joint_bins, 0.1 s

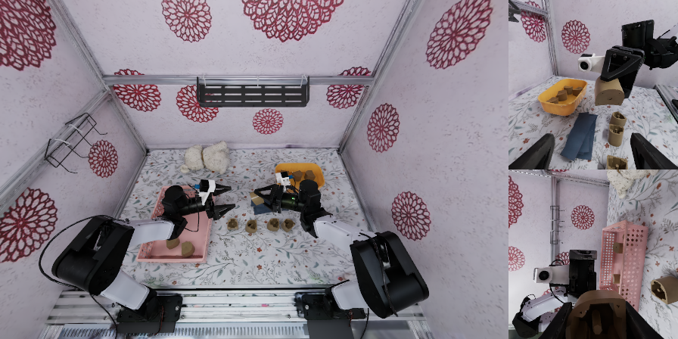R joints 17 87 37 38 -54 75, 323 -63 201, 32 94 -13, 6 -16 -99, 44. L joints -19 97 35 60 56 -1, 319 46 196, 25 -97 -1, -97 -25 2, 71. Camera -52 -41 799, 64 -1 -77, -1 -100 0

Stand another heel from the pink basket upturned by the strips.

119 125 137 90 123 92 87 133 140 140 133 138 117 210
